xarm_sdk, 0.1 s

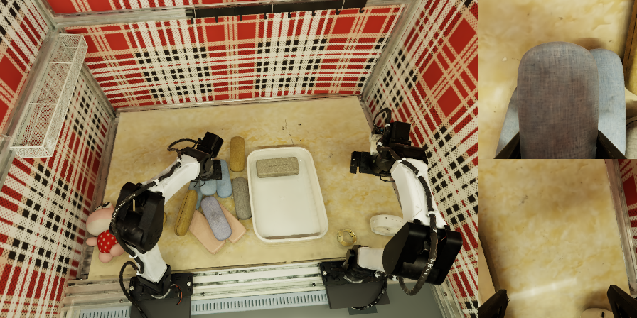R 297 -390 167, 39 -9 -92, -22 -98 0, 92. L 361 149 79, 33 2 -94, 3 -100 -2, 61. Camera -115 46 977, 51 -2 -86, -7 -100 -2
right.set_servo_cartesian([296.7, -390.3, 167.5, 179.9, -23.3, -12.5])
right.set_gripper_position(850)
left.set_servo_cartesian([360.5, 148.6, 79.3, -179.1, -19.1, 1.1])
left.set_gripper_position(567)

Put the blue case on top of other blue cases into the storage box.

right.set_servo_cartesian([296.7, -390.3, 167.5, 180.0, -23.3, -12.5])
left.set_servo_cartesian([360.1, 148.5, 93.6, -179.5, -20.4, 1.3])
left.set_gripper_position(186)
